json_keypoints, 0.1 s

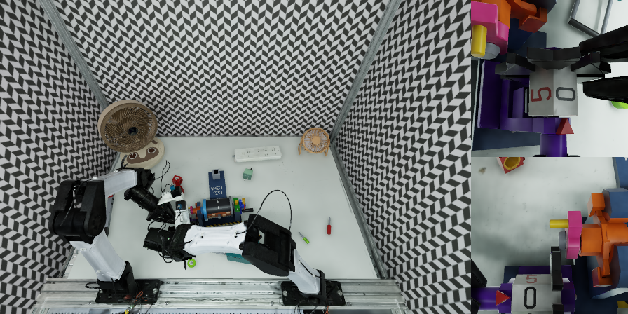R 206 127 88, 70 9 -71, 14 -99 1, 16. L 227 186 82, -29 -67 -68, -86 -12 49, 12. Camera -114 -60 871, 64 1 -77, 1 -100 -1
{"right": {"points": [121.5, 116.4, 173.0, 203.4, 145.0, 88.2, 208.4, 109.3, 88.6]}, "left": {"points": [262.1, 266.1, 163.3, 213.3, 183.6, 89.4, 240.9, 187.5, 73.8]}}

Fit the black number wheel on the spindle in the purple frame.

{"right": {"points": [111.1, 114.1, 186.1, 192.8, 142.6, 101.0, 197.6, 106.9, 101.3]}, "left": {"points": [262.1, 266.1, 163.3, 218.5, 184.3, 86.5, 235.8, 186.7, 76.7]}}
